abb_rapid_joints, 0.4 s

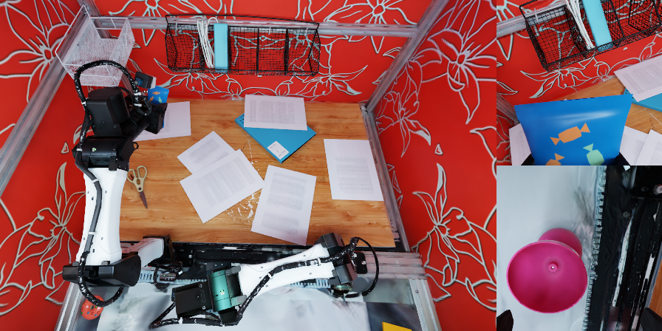R joints 107 115 110 -76 3 10, -108 97 158, 2 15 -99, 100 9 3, 95. L joints 3 68 87 -43 12 19, 353 290 410, 91 -16 -38, -25 -95 -21, 53. Camera -121 23 939, 47 0 -88, 3 -100 2
T_ROB_R: MoveAbsJ [106.7,115.2,109.7,-75.9,3.0,10.2], vmax, fine, tool0;
T_ROB_R: g_MoveTo 95.2;
T_ROB_L: MoveAbsJ [3.4,68.1,86.9,-42.8,12.0,18.8], vmax, fine, tool0;
T_ROB_L: g_MoveTo 53.0;

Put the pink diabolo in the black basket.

T_ROB_R: MoveAbsJ [108.4,119.0,115.2,-80.9,1.2,7.9], vmax, fine, tool0;
T_ROB_L: MoveAbsJ [9.2,70.9,90.2,-29.5,12.7,9.7], vmax, fine, tool0;
T_ROB_L: g_MoveTo 42.4;
